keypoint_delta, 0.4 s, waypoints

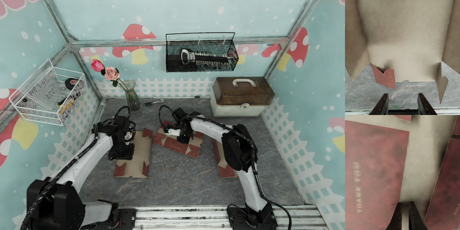R 53 777 434, -13 98 13, 24 -10 97, 9. L -223 684 286, -1 100 4, 100 1 -5, 38. Camera 797, 0 78 62, 100 0 0

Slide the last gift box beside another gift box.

R504503467528501466531507475 L541500466519495517510502513
